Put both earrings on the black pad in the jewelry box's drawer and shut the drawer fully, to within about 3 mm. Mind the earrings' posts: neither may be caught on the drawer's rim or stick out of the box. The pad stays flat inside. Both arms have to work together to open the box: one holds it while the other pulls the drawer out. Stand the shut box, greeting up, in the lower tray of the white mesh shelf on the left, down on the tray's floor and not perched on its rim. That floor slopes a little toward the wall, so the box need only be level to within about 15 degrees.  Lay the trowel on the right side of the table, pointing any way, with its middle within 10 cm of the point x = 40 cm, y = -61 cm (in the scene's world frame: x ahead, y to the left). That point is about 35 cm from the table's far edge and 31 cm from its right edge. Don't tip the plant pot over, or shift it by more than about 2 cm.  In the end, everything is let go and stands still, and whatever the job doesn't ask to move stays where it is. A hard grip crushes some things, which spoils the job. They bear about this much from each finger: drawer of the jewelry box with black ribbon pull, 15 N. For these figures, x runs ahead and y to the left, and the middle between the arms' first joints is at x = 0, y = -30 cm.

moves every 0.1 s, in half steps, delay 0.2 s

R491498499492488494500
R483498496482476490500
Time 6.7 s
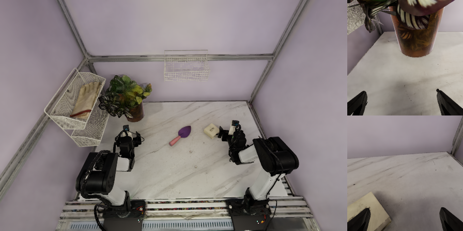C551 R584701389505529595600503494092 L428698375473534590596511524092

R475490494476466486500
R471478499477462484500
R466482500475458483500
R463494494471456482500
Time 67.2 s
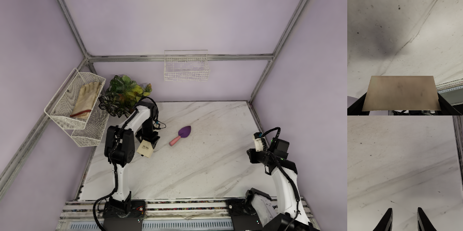C551 R603692343496577563600499508032 L460697354491595470588493453078

R492502494 L451432522516566501500
R495502497 L449432520516566501500
R497502498 L448430522515566503500
L447428524515566506500
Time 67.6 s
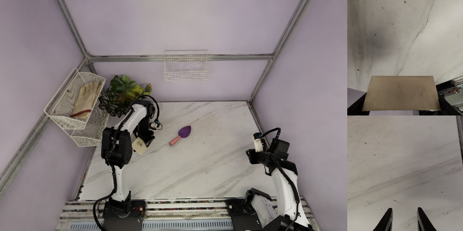C551 R601691342494577563600501510032 L453693357483596477572496431078

L447428527514566508500
L448428529513566509500
L447424534514564512500
L447422534514564512500
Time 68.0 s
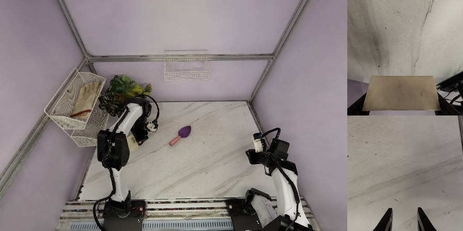C551 R601692342493577563600501510032 L445688359474595484549499413078

L447420534512564514500
L446418535513562516500
L445414537512562518500
L444412539509562521500
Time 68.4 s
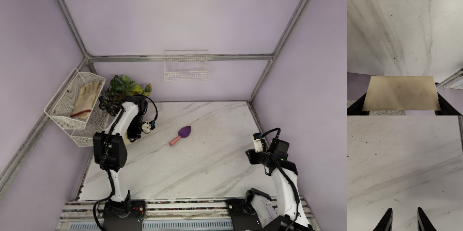C551 R601692342493577563600501510032 L438683362466594491527501404078

L446412535508558523500
L451414532508552523500
L459420527508544520500
L472430522511532512500
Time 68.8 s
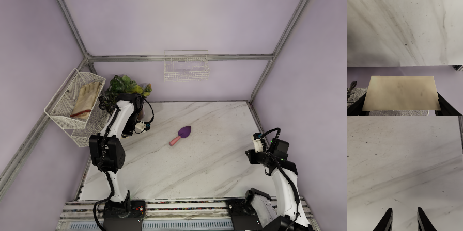C551 R601692342493577563599501510032 L430676366456590501497500400078

L476434520512526511500
L477436518512524511500
L476436517513522509500
L477436516513520509500
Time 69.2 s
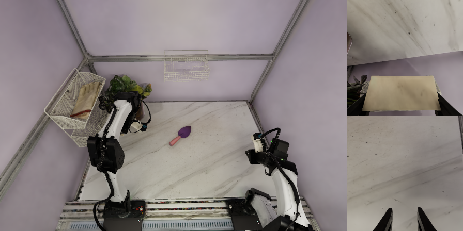C551 R601692342493577563599501510032 L426672368451587506483496402078

L480436515515518510500
L481436516516518509500
L481436516516516509500
L482438515515514506500
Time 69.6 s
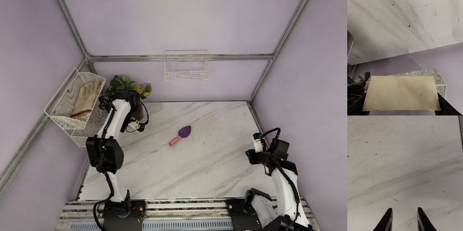C551 R601692342493577563599501510032 L424670369448585508476494403078

L486442512515510506500
L490446510517508504500
L493450507516506501500
L493450507516506501500
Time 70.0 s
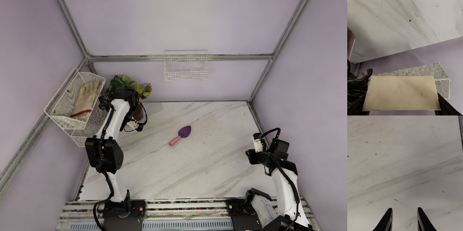C551 R601692342493577563599501510032 L422668370446584510471493405078

L493452507516504501500
L494456505516504501500
L497472505512502501500
L499490502
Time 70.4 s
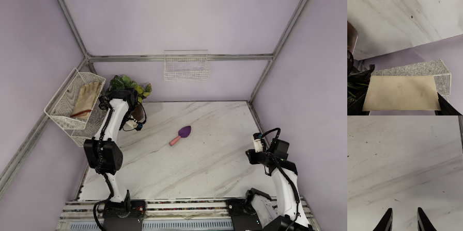C551 R601692342493577563599501510032 L422665371446583514469496405078

L499502504
L500506503
L500508503
L500508503
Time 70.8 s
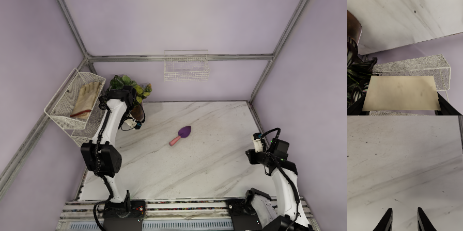C551 R601692342493577563600501510032 L421661371446582518469500405078

L500508503
L502506501
L500506500
L500506500
L502506501
L502506501
L502506501
L500504500
L500502500
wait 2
L470506498499490502500
L442510496499482502500
L419512494499476502500
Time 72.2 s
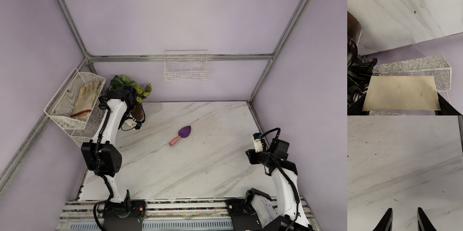C551 R601692342493577563600501510032 L421662371446582517469499405078

L413512495500474503500
L415510496500476503500
L421508498502476504500
L427518500503480502500
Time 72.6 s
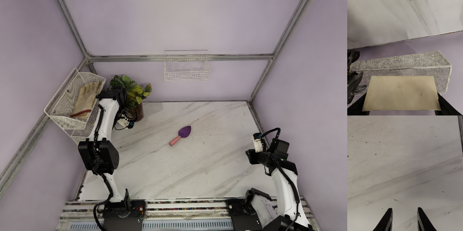C551 R601692342493577563600501510032 L408664370444582509482498402078

L433530502503482502500
L452544503502488501500
L466558503498492499500
L485546504
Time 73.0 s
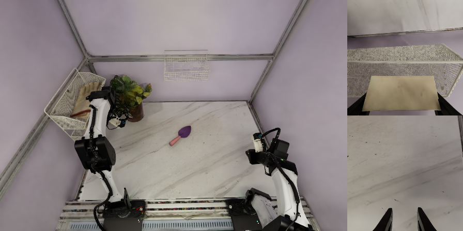C551 R601692342493577563600501510032 L395667369442582503495500400078

L488540506
L488536506
L489538502500500500500
L492528501
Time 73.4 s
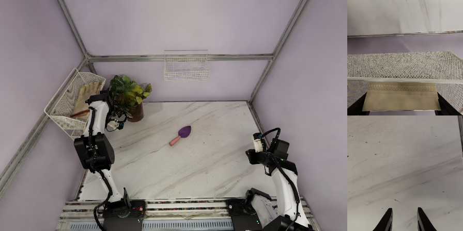C551 R601692342493577563600501510032 L392674370442582500498499400078

L494522501
L494520501500500497500
L492522497
L492524497
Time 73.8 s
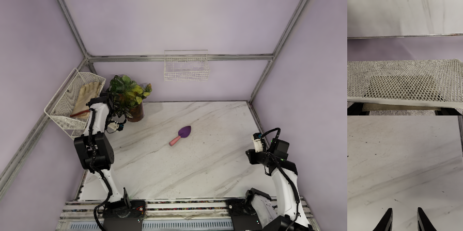C551 R601692342493577563600501510032 L391678370442582500499499400078

L495528497
L497532498
L500526500
L501520498
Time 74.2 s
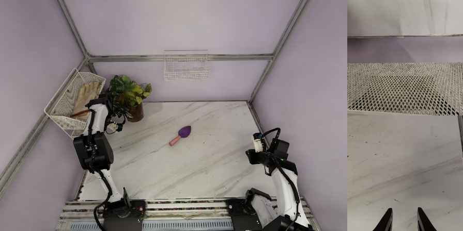C551 R601692342493577563600501510032 L389680370442582500500500400078

L503516500
L504514498
L505514496
L505514496
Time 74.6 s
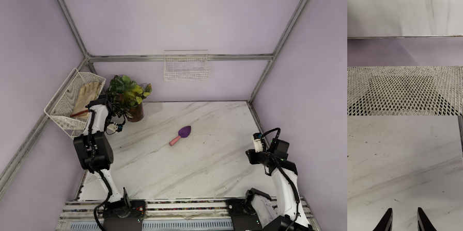C551 R601692342493577563600501510032 L388681370442581500500500400078

L503512495
L502508497
L501506498
L503504500
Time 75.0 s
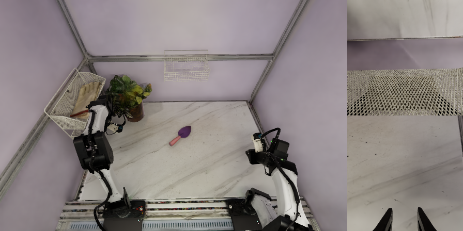C551 R601692342493577563600501510032 L388682370443582500499499400078

L503504500
L503504500
L503504500
L503504500
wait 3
L503502500500498500514
L503500500500498500514
L503500500500498500509
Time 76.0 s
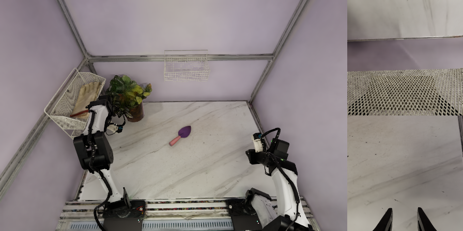C551 R601692342493577563600501510032 L388682370443582500499499400078

hold
L521464498500500500500
L539430496499504502500
L563400498500510503500
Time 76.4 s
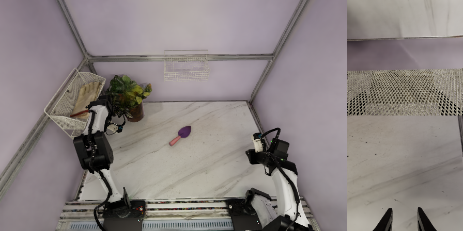C551 R601692342493577563600501510032 L388682370442582500499499400090

L577384498502514504500
L585410486501516506500
L582436477499516504500
L573456473499516504500
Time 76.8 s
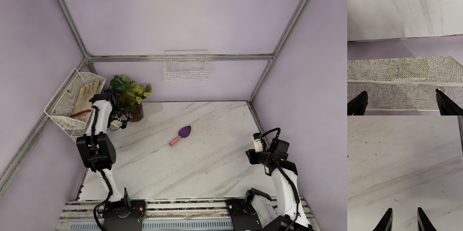C551 R601692342493577563600501510032 L396673372443582503495499400090

L544456475504510505500
L533456477507508507500
L530456482508508506500
L533460484508508506500
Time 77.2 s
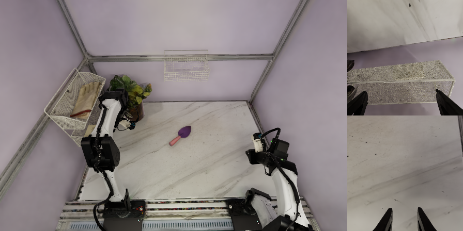C551 R601692342493577563600501510032 L410670370445583505485496401090

L529460486508508506500
L522460486508506506500
L515460486508506506500
L515460486508506506500
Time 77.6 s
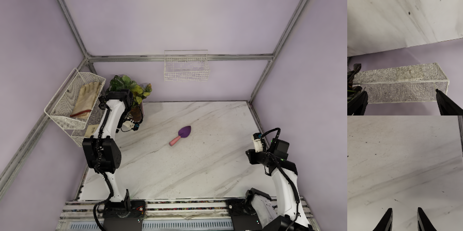C551 R601692342493577563600501510032 L416670370445583507482496402090

L515460486510506507500
L516460487510506507500
L511460488510504507500
L502460490510504507500
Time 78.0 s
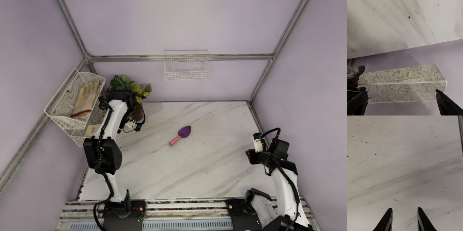C551 R601692342493577563600501510032 L419669369445583508480496402090

L497460490508502506500
L495460489508502506500
L494460491508502506500
L496460492510502507500
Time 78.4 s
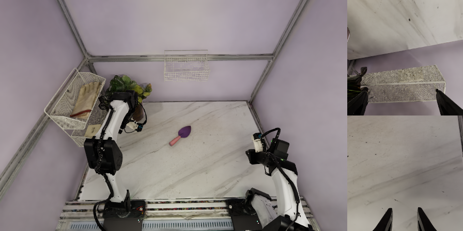C551 R601692342493577563600501510032 L421669369445583509478496402090

L496464495508502506500
L498472496507502505500
L497484500
L499494504
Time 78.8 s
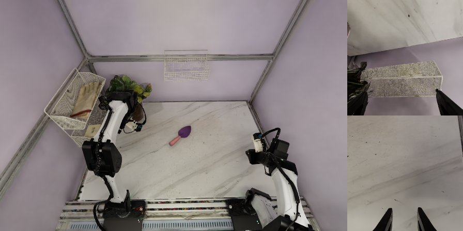C551 R601692342493577563600501510032 L420666368444582511478498402090

L500500503
hold
L500504503
L500504503
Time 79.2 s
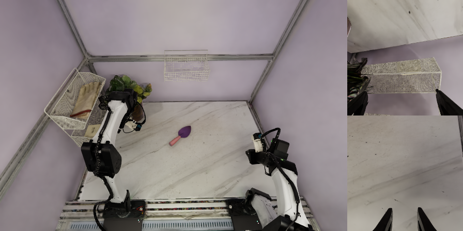C551 R601692342493577563600501510032 L420664368443581512478499402090

L500504503
L500504503
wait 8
L526514494510492490469
L552524488520486478469
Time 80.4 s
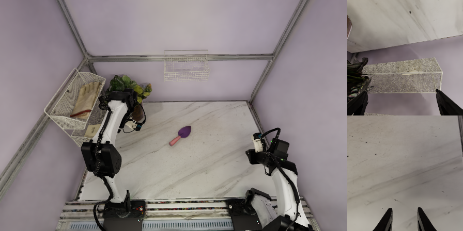C551 R601692342493577563600501510032 L420664368443581513478500403090

L576532482532480469484
L584526481541474463500
L586518485545470461500
L587520488544466458500
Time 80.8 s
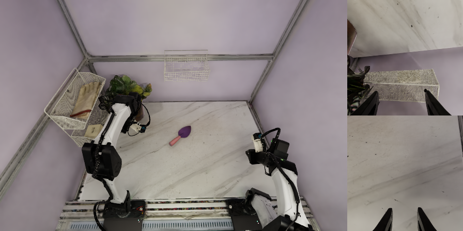C551 R601692342493577563600501510032 L427669366448584515481506402060

L587526490541466455500
L588530489539466452500
L589528492537464450500
L592526494537464448500
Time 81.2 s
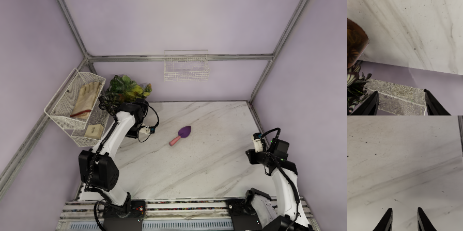C551 R601692342493577563600501510032 L440673362461589525495525403060

L593526499533464445500
L594528502532466444500
L594528512529466442500
L594528519527466441500
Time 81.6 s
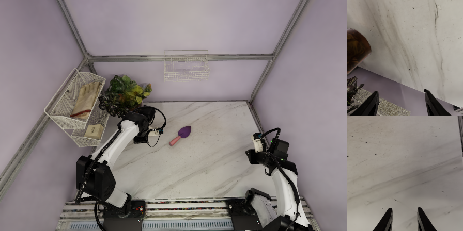C551 R601692342493577563600501510032 L453679359475591533514537408060

L596528531524466438500
L595530535522468437500
L572516533517476451500
L574518534513478450500
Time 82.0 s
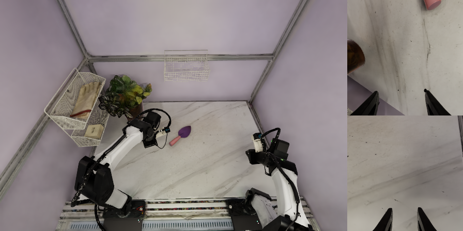C551 R601692342493577563600501510032 L465686360492592539535539415060

L580524536512478448500
L567528527508482457500
L572536526502484455500
L579532533503482451500
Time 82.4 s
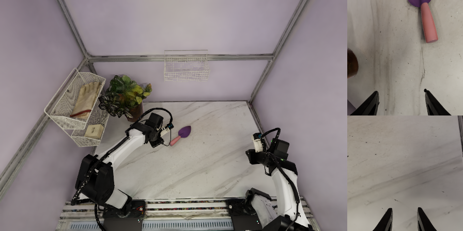C551 R601692342493577563600501510032 L474690363507589544551535421060

L569524531504484456500
L571526528501486457500
L569522527501486457500
L569522527501488457500
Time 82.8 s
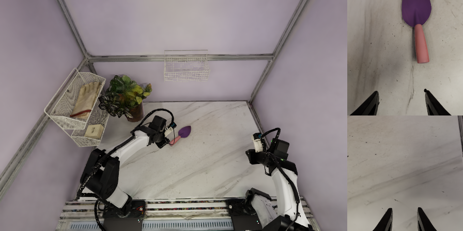C551 R601692342493577563600501510032 L482696366517588545560526425060

L552516520500490466500
L546510518500492468500
L543508518501492471500
L543510515500494473500
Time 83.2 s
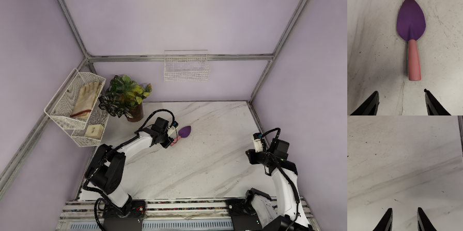C551 R601692342493577563600501510032 L489700368528585545568516428060

L538514512499494477500
L535512510499496477500
L532510510501496478500
L530510509499496480500
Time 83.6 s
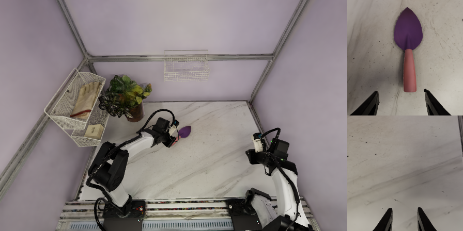C551 R601692342493577563600501510032 L494701370535582546571509430060

L530510509499496480500
L527508507500498483500
L521506505499498487500
L517504504500500490500
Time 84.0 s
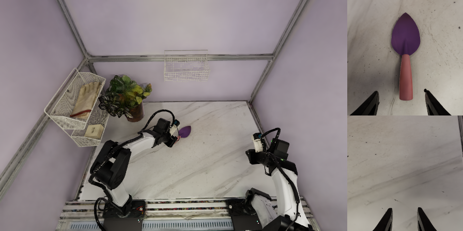C551 R601692342493577563600501510032 L497703371539580546573504432060

L515502503500500490500
L513500502501500491500
L513502502500500493500
L509502501
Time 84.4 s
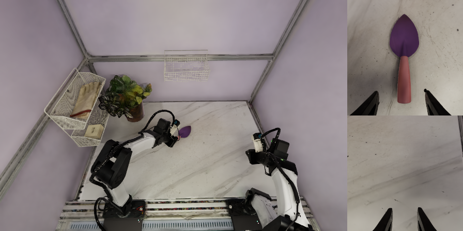C551 R601692342493577563600501510032 L498703371541579546573502432060

L507502500
hold
hold
hold
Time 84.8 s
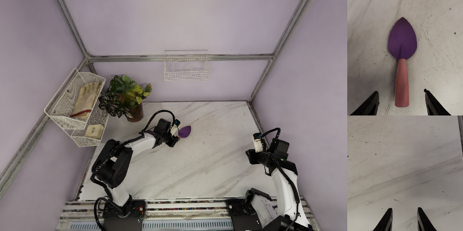C551 R601692342493577563600501510032 L499703372543578546573500432060

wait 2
L512524514
L522544525
L529552532500498500500
L523540533
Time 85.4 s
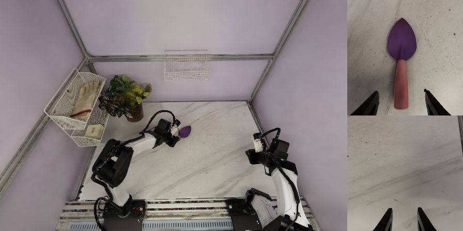C551 R601692342493577563600501510032 L500705372543578546573500432060

L521514537511496495500
L517498539513496495500
L513494534512496496500
L509498526510498497500
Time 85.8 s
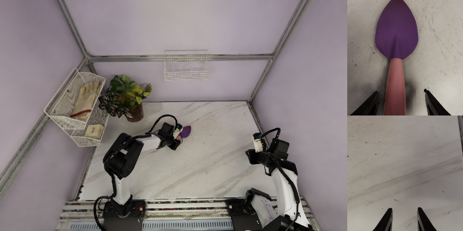C551 R601692342493577563600501510032 L502717373542580542573498432060

L506500523508498499500
L505502521508498499500
L503508517506498499500
L501510516
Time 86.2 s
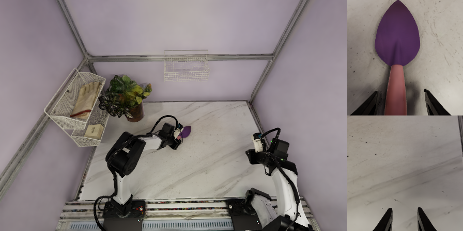C551 R601692342493577563600501510032 L504718375543579544573498432060

L501512513
L498508510
L499504509
L497500508
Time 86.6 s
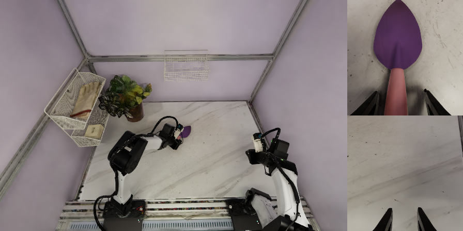C551 R601692342493577563600501510032 L504720376543578545573499432060

L495500507
L497502505
L495502504
L495502504
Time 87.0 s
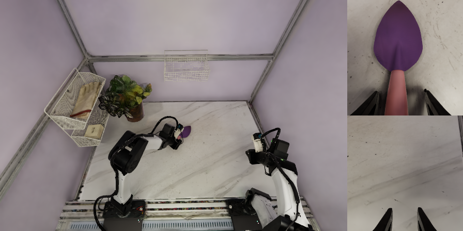C551 R601692342493577563600501510032 L504720376544577546573499432060

L495502504
L495502504
L498500503
hold
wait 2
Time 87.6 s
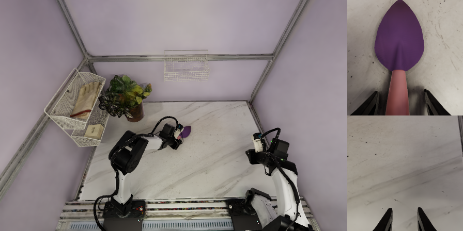C551 R601692342493577563600501510032 L504721377543578546574499432060

L499498502500500500460
L499498502500500500460
L500498500500500500479
L500496500500500500493
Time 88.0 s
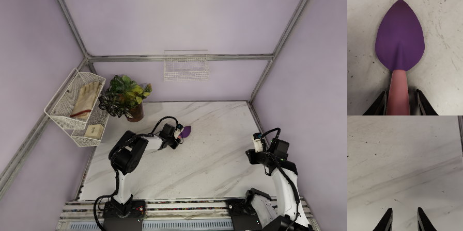C551 R601692342493577563600501510032 L504721377543578546574500433033

L500496500500500500493
L500496500500500500493
L500496500
L500496500
L502452490
L507410480
L532404479
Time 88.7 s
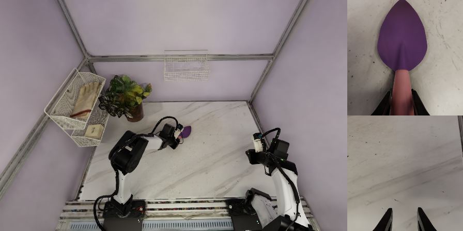C551 R601692342493577563600501510032 L504721377543578546574500433026

L568404487505500496490
L588426493508500496490
L589458492504498498504
L584480495501494498500
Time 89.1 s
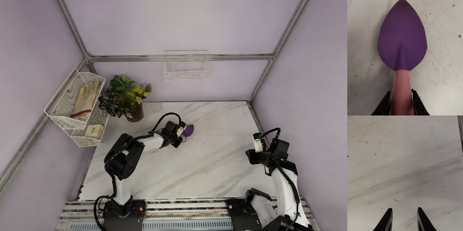C551 R601692342493577563600501510032 L507712374542579545574500432026

L585494501501492498490
L558502501500492500490
L559498502500492500504
L567492505503492500500
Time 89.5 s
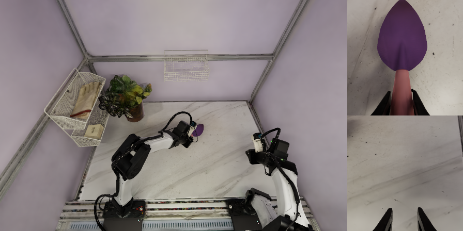C551 R601692342493577563600501510032 L524708371543578545572500431026

L587488508504494498490
L568490501504496498490
L567494498502496497504
L568496501503494500500
